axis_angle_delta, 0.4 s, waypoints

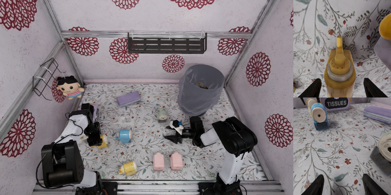R 300 -66 38, 24 90 -36, 97 -26 -1, 64. L 241 332 80, 5 -8 -100, 95 32 2, 68. Camera -131 59 879, 65 0 -76, 0 -100 0

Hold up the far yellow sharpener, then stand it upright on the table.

right position: 0.0 0.0 0.0; rotation: 0.75 -0.38 0.54 0.1; gripper: 6.4
left position: -0.4 -0.2 -2.2; rotation: -0.17 0.98 -0.12 2.1; gripper: 6.7
